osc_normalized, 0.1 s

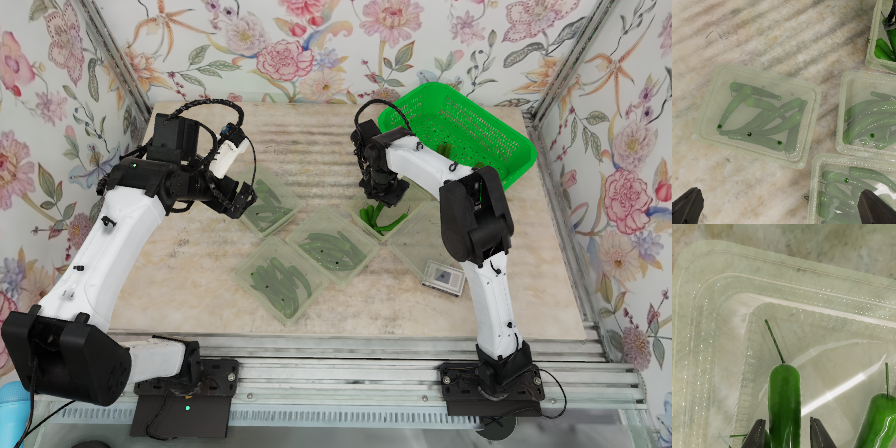R 424 -107 38, 17 -12 -98, -56 -83 0, 26. L 318 211 230, 51 -33 -80, -55 -84 -1, 90. Camera -148 13 885, 51 0 -86, 1 -100 1

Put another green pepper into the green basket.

[-0.003, -0.001, -0.010, 0.000, 0.000, 0.000, 0.41, 0.000, 0.000, 0.000, 0.000, 0.000, 0.000, -0.93]
